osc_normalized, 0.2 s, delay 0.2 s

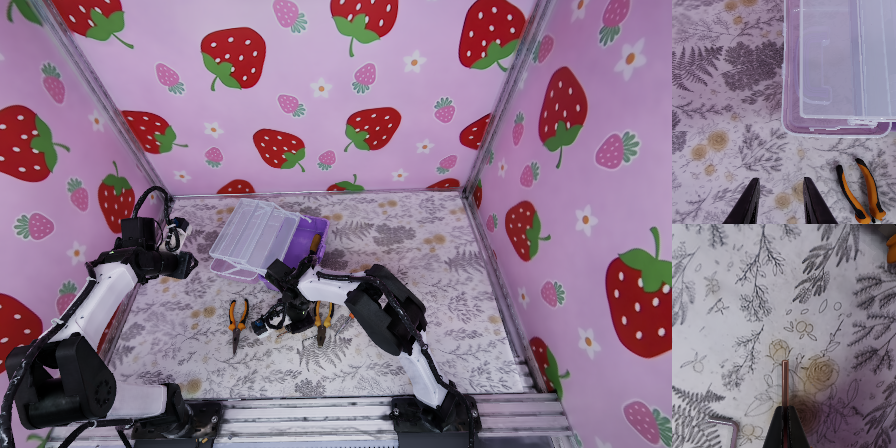R 214 53 30, -14 31 -94, 88 48 2, 4. L 355 320 163, 53 -13 -84, -25 -97 -1, 31. Camera -121 -100 900, 63 2 -78, -2 -100 -3

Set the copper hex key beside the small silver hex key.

[-0.002, 0.000, -0.022, 0.002, 0.006, -0.004, 1.00, -0.010, 0.020, -0.001, 0.001, -0.006, -0.004, 0.34]
